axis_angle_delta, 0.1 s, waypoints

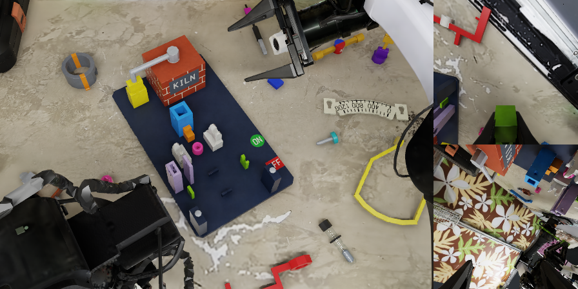R 429 -47 201, -16 93 -34, -79 -33 -52, 77. L 97 116 133, 0 -13 -99, -67 74 -10, 20. Camera 11 17 709, 46 -3 -89, -3 -100 2

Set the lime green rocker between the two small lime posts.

right position: 0.0 1.1 1.0; rotation: 0.99 -0.11 0.06 2.0; gripper: 7.7
left position: -0.1 -0.2 3.2; rotation: -0.96 -0.23 -0.12 3.8; gripper: 0.0
